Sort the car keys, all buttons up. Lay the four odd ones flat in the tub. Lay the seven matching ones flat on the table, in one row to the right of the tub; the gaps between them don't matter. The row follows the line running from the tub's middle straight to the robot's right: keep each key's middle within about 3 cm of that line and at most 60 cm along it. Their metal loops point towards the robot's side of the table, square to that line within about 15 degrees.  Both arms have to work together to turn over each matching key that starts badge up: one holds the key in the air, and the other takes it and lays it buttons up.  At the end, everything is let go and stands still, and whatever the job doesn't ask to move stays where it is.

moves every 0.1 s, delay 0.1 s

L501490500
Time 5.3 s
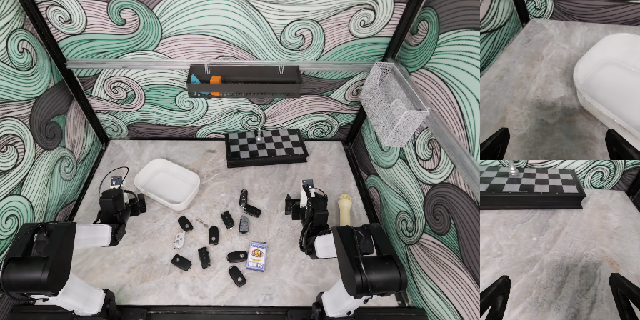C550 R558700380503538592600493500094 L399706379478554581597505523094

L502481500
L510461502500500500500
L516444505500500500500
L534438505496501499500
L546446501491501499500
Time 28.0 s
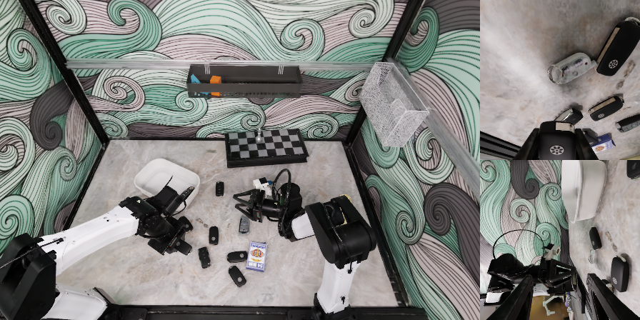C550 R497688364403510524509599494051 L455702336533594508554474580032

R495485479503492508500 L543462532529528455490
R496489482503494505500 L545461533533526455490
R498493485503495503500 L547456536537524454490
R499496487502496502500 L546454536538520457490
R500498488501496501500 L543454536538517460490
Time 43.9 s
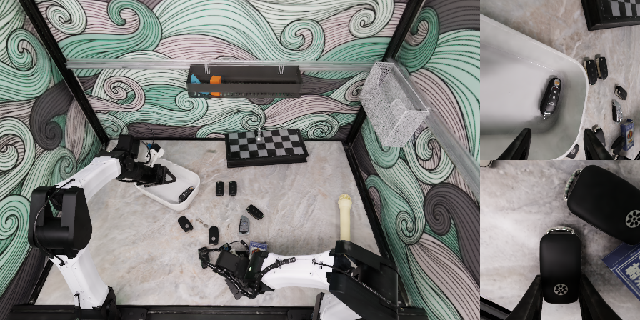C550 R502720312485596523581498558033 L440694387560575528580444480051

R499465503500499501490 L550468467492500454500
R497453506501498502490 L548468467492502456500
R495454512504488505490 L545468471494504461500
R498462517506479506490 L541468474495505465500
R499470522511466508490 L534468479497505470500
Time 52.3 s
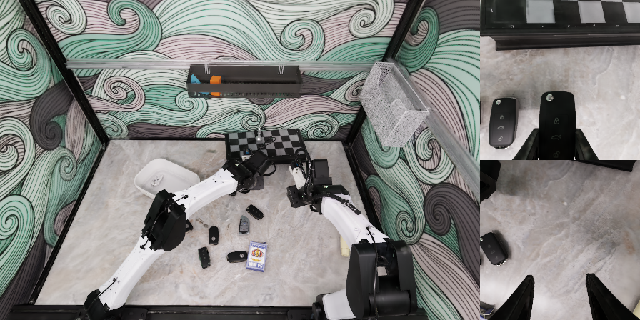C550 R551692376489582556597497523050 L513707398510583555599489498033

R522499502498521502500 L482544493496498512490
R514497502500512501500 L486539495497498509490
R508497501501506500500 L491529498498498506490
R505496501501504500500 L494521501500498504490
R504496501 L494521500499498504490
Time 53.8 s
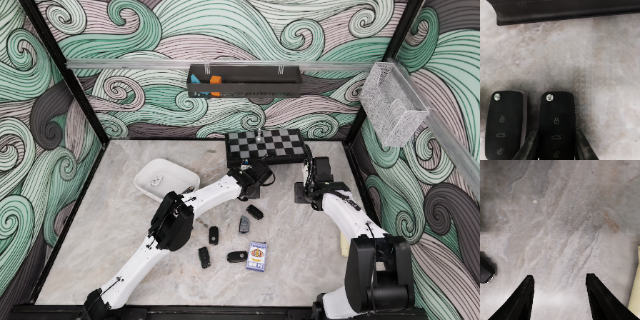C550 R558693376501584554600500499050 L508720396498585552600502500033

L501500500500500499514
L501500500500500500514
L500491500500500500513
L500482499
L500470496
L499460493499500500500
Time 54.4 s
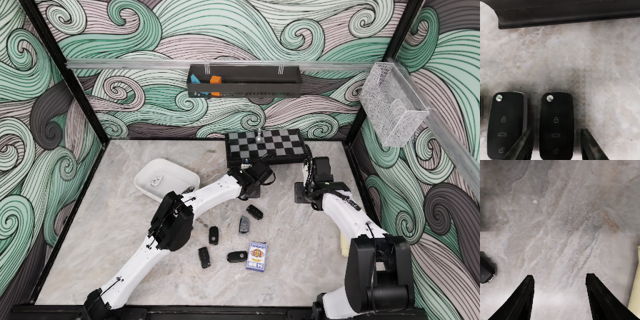C550 R558693376501584554600500499050 L508718397499585553600501500045

L497463475494501501500
L495464460490503502500
L494471436485505501500
L495473419482507499500
L496484418481507498500
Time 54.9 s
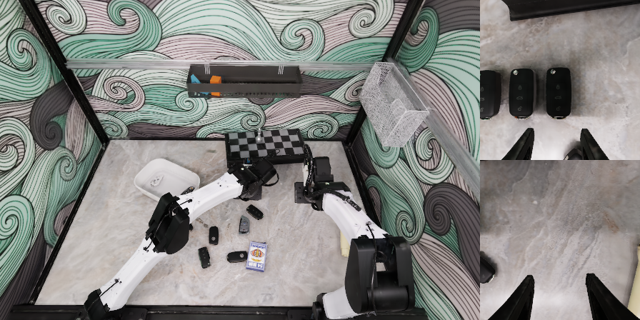C550 R558693376501584554600500499050 L507710381496590543600506496045

L501493426483506496500
L501505449487503496508
L499512466490501496508
L502503485495499495500
L503492494497499494500
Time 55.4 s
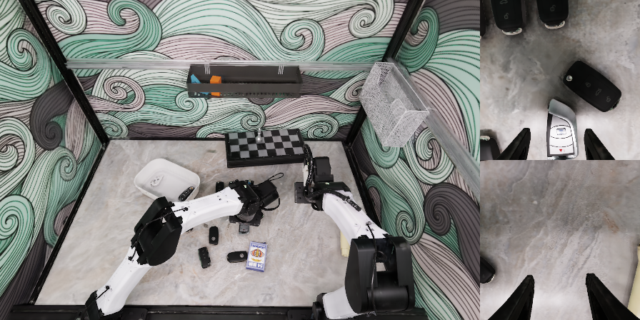C550 R558693376501584554600500499050 L506714361496595530599507489052

L505484499499499493500
L504483499499499494500
L502483498499499495500
L501484498499499496500
L500485498499500496500
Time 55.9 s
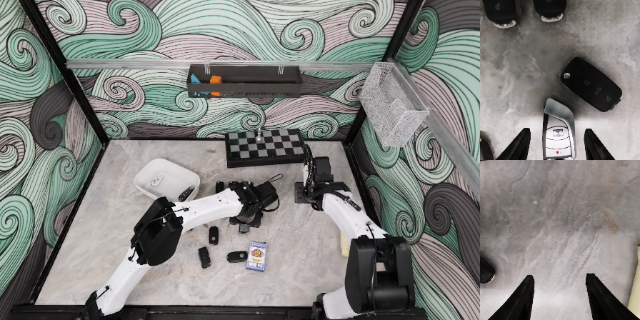C550 R558693376501584554600500499050 L507714361500596529599503490052

L499491498
L498498497
L498504498
L497505498
L497505499
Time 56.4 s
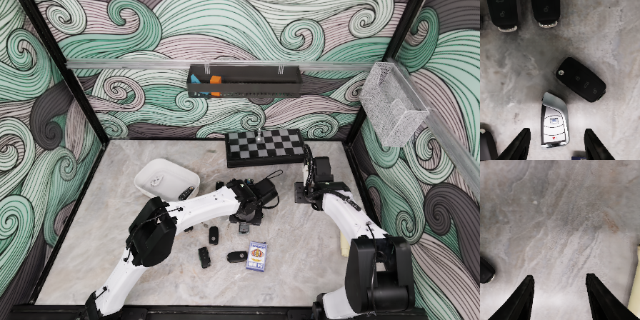C550 R558693376501584554600500499050 L508710360503596529599500490052

L498504500
L499502500
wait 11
L499503499
L499504496
L497511494
L497517492
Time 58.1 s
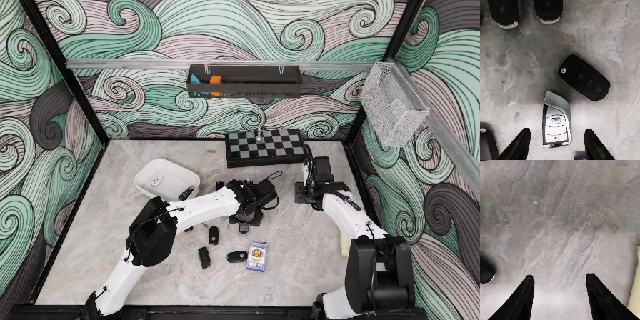C550 R558693376501584554600500499050 L507712360502596528599501489052

L499520495
L503519499
L506514501503499497500
L505512501
L503509500
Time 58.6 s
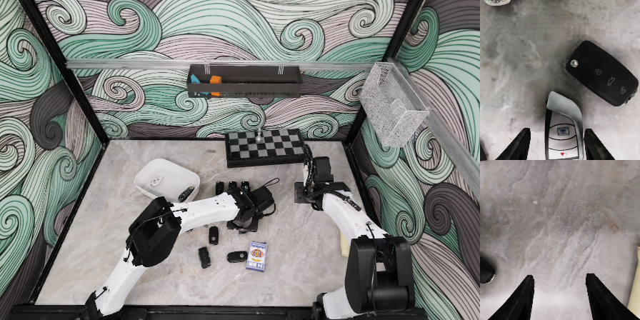C550 R558693376501584554600500499050 L505719358501596527599502490052

L503508500
L501508498
L501508498
L500508498
L500507498
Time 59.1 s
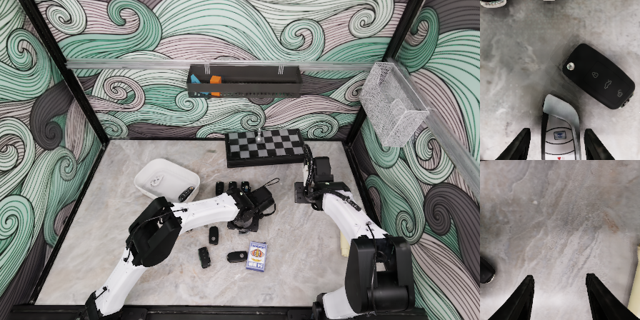C550 R558693376501584554600500499050 L506719359503596528599500490052

L500507498
L500505498
L500503499500500501460
L500501500500500500460
L499498501500500500464
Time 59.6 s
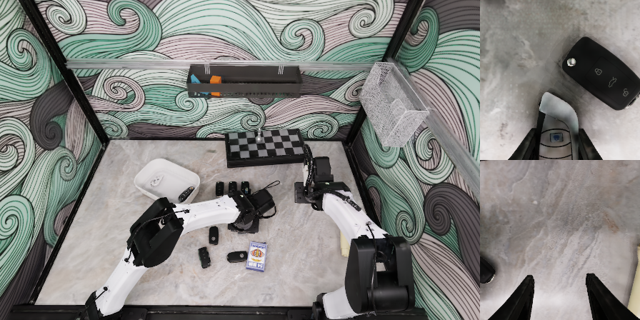C550 R558693376501584554600500499050 L506721358502596529600501490038

L499497501500500500464
L499488501500500500464
L499479501
R495500500499498499500 L499462501
R490499499498496499500 L500445503
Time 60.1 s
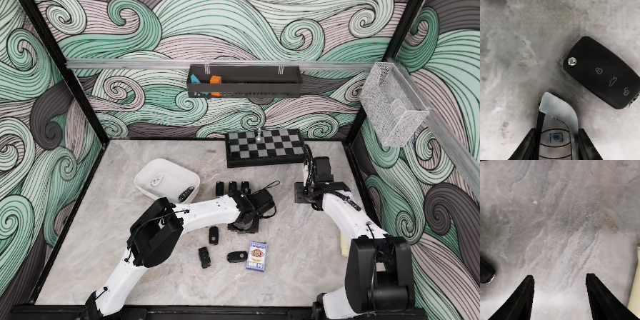C550 R558693376501584554600500499050 L506720358501596528600502490038

R476504498494488497500 L489437508501501499490
R464510496491481494500 L477434512500503499490
R447522493486471492500 L455437519500507500490
R439533489482464490500 L440437531500510499490
R434540486481459491500 L430446536500513498490
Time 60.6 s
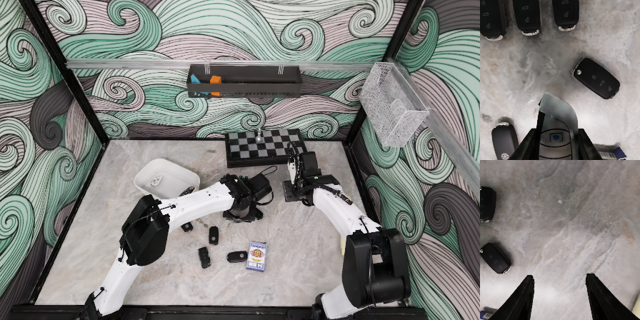C550 R545692377495587549598495519050 L500705363501596528599503489038

R433541484481456492500 L427457535499516498490
R441540484484459495500 L429471532499520499490
R448537485486463497500 L433479532499522498490
R464532486489473498500 L436485533500523497490
R475528488492481499500 L438487536502523495490
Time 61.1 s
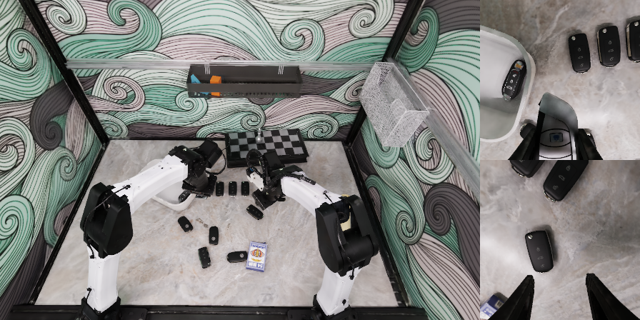C550 R521705375483595528577495564050 L467696380501597524598504479038

R487521489494489500500 L442494536503523494490
R493515492495493500500 L446500535505523494490
R496512493496496500500 L461510529505521494490
R496512494496497500500 L474521523504518495490
R496512494496497500500 L492535515503515496490
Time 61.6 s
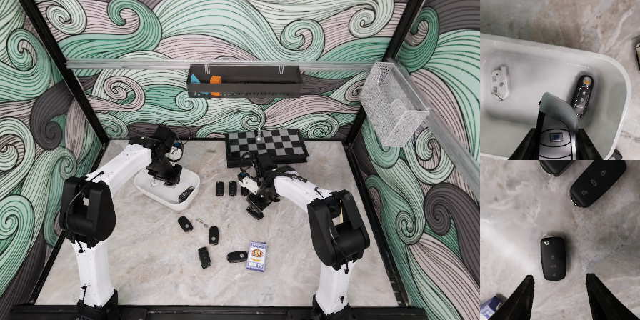C550 R517708374481595523570497571050 L437701394507597523593502464038

R497512494496497500500 L504545509503512495490
R497511494496498500500 L508540507504509495490
R498507496497499500500 L508531510505506495490
R499503497 L509516515507504494490
R500501498 L508508514507504494490
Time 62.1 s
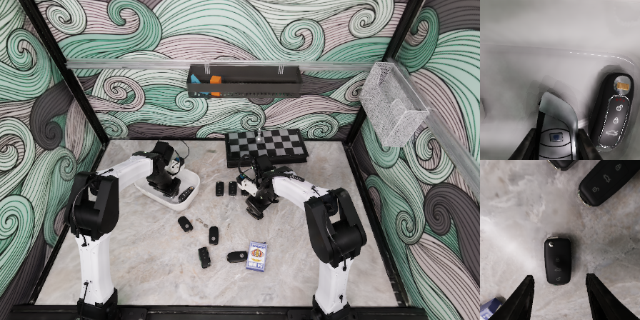C550 R516711373480596520568499573050 L436719393508598520590501457038

L507500511506503495490
L507497509504503495490
L506496506503503496490
L505496505502503496490
L505496504502503496490
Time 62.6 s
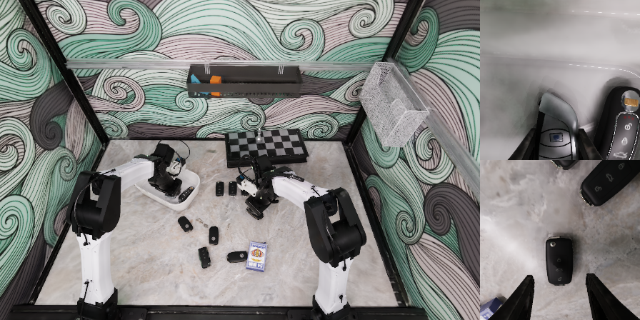C550 R516711373480596519568500573050 L437720395509597524590502457038

L505496503502503496490
L505496503501503496490
L504497502501502497490
L502497501
L501497501
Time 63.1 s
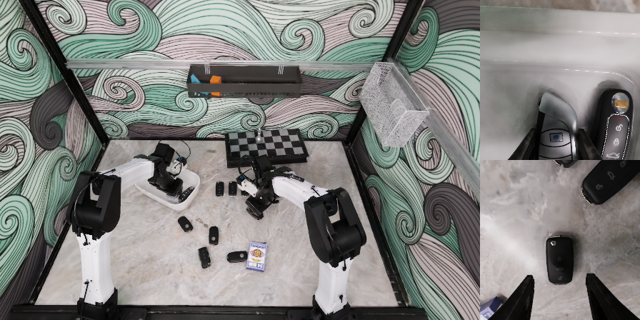C550 R516711373480596519568500573050 L439720395513596524589499454038

L500498501
L499498501
L499498501
L499498501
L499498501
L499498500
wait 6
R499509501 L499499500500500500514
R498517502 L500498500500500500509
R498525502 L500493500500500500508
